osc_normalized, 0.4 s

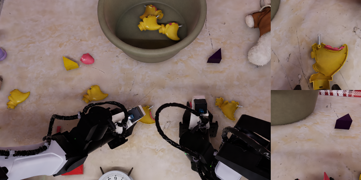R 282 -138 42, 95 0 -30, 1 -100 5, 35. L 243 55 46, 55 -56 -62, -82 -50 -28, 37. Camera -7 -1 850, 39 4 -92, 2 -100 -4

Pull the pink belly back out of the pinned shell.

[-0.011, -0.010, -0.061, -0.037, 0.025, 0.000, 0.30, 0.002, 0.001, 0.002, 0.003, 0.001, 0.005, 0.23]
